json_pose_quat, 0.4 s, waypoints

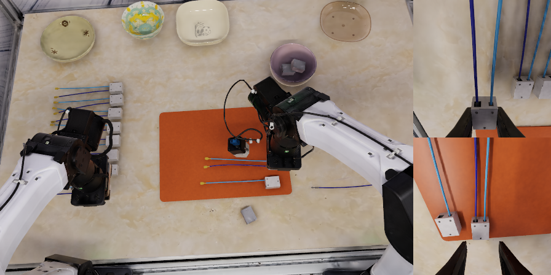R 276 -120 50, 1 -2 -100, 100 -3 1, 41. L 197 273 62, 1 0 -100, 100 4 1, 24. Camera 6 12 853, 37 4 -93, 1 -100 -4
{"right": {"position": [0.276, -0.120, 0.050], "rotation": [0.008, 0.717, 0.697, -0.004], "gripper": 0.041}, "left": {"position": [0.197, 0.273, 0.062], "rotation": [0.003, 0.694, 0.720, 0.002], "gripper": 0.024}}

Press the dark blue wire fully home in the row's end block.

{"right": {"position": [0.275, -0.121, 0.049], "rotation": [0.007, 0.717, 0.697, -0.007]}, "left": {"position": [0.205, 0.273, 0.032], "rotation": [-0.003, 0.697, 0.717, -0.002], "gripper": 0.000}}
